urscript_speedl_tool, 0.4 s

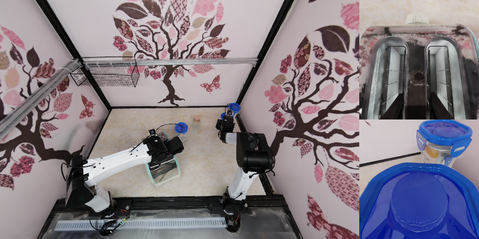R 327 704 555, 31 48 82, 94 -2 -34, 68. L -127 618 301, -26 80 54, 92 3 40, 36. Camera 796, -1 77 64, 100 1 0

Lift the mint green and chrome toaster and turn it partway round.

speedl(in_tool([0.006, 0.003, -0.012, 0.01, -0.06, -0.02]), a=5) # right
rq_move(80) # right
speedl(in_tool([0.018, 0.001, -0.026, 0.00, -0.03, 0.00]), a=5) # left
rq_move(255) # left
